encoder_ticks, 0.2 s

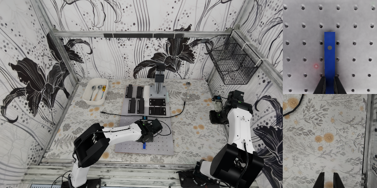R joints -32 74 66 -65 -8 -23, 242 -427 174, 34 -4 -94, -12 -99 0, 12. L joints -62 116 80 -42 -15 -54, 237 -43 31, 34 -5 -94, -12 -99 1, 14. Camera -128 -11 869, 65 -3 -76, -7 -100 -2
1686,2889,2800,1313,1955,1781,12,1338,3373,2956,1576,1882,1437,14

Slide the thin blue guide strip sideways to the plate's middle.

1686,2889,2800,1313,1955,1781,12,1338,3373,2957,1575,1882,1437,9
